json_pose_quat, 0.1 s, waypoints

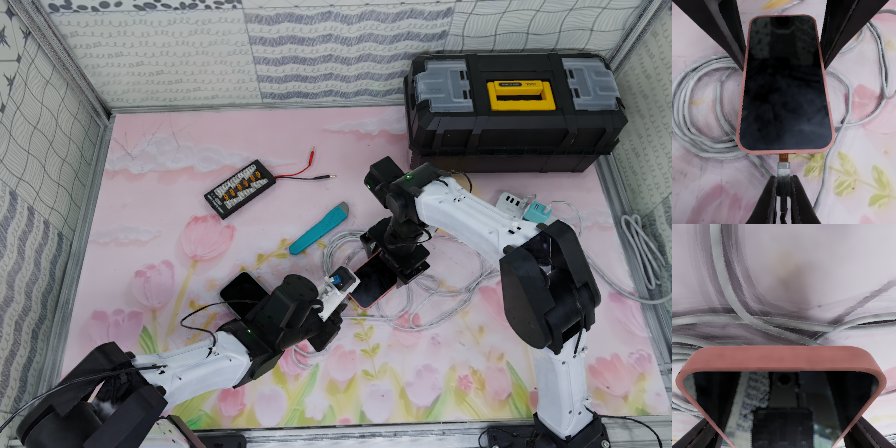R 318 -55 45, -18 19 -96, -78 -63 2, 73. L 245 39 52, 44 -59 -67, -79 -61 1, 8. Camera -18 42 921, 44 0 -90, -3 -100 -1
{"right": {"position": [0.318, -0.055, 0.045], "rotation": [0.048, -0.893, 0.430, 0.123], "gripper": 0.073}, "left": {"position": [0.245, 0.039, 0.052], "rotation": [0.185, 0.822, -0.401, 0.360], "gripper": 0.008}}

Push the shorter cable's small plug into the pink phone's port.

{"right": {"position": [0.325, -0.061, 0.044], "rotation": [0.053, -0.891, 0.436, 0.117], "gripper": 0.058}, "left": {"position": [0.246, 0.039, 0.052], "rotation": [0.184, 0.821, -0.400, 0.362], "gripper": 0.000}}
